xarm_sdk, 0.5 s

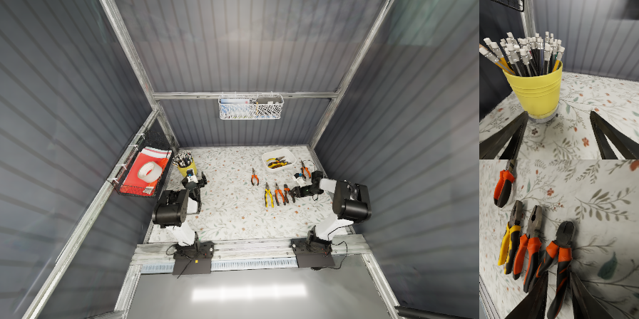R 297 -283 23, 26 56 -79, 31 -82 -48, 29. L 401 344 117, 96 21 -16, 22 -97 4, 89. Camera -119 76 884, 64 -2 -77, -4 -100 0
right.set_servo_cartesian([296.6, -283.3, 23.3, -148.6, -22.7, 7.4])
right.set_gripper_position(280)
left.set_servo_cartesian([401.0, 343.8, 117.2, 167.2, -80.8, 25.5])
left.set_gripper_position(850)

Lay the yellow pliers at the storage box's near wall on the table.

right.set_servo_cartesian([300.6, -313.4, 97.8, -151.8, -20.2, -3.3])
right.set_gripper_position(289)
left.set_servo_cartesian([401.0, 343.7, 117.4, 167.1, -80.8, 25.6])
